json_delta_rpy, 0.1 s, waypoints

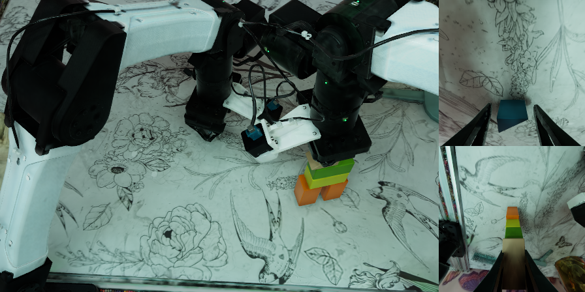R 203 -118 145, 3 -8 -100, 97 26 1, 29. L 333 47 24, 0 0 -100, -96 28 0, 66. Camera -133 16 689, 53 3 -85, 5 -100 0

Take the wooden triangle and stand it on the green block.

{"right": {"position": {"x": 0.7, "y": 1.2, "z": -4.0}, "rotation": {"roll": 0.1, "pitch": 0.2, "yaw": -0.4}, "grip": 0.19}, "left": {"position": {"x": 0.5, "y": 0.7, "z": -1.7}, "rotation": {"roll": 0.2, "pitch": -0.1, "yaw": 0.0}, "grip": 0.68}}
